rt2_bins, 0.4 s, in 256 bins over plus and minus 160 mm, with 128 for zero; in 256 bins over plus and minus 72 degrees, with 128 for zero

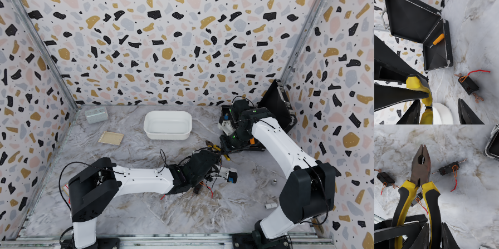R 297 -190 181, 13 28 -95, 29 -93 -23, 14. L 278 -162 163, 66 -61 -43, -46 12 -88, 50. Camera -145 -12 855, 66 -4 -75, -3 -100 3

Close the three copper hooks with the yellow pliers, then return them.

0 128 127 127 128 128 128 255 129 128 130 128 128 128 119
